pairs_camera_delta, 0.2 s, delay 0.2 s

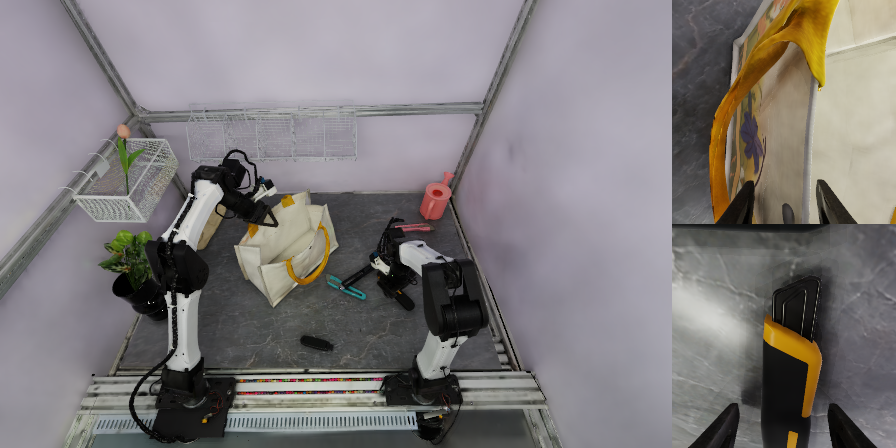R 192 216 924, 3 63 78, 79 -49 37, 62. L -209 -2 891, 61 48 63, 68 8 -73, 43. Camera 878, -2 -63 -78

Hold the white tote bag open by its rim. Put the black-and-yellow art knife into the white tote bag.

R: position x=+1 y=+1 z=+1 rotation rx=-0.3 ry=+0.1 rz=+0.0 grip=-62 | L: position x=+4 y=-35 z=+4 rotation rx=+10.2 ry=+0.5 rz=-1.4 grip=-43
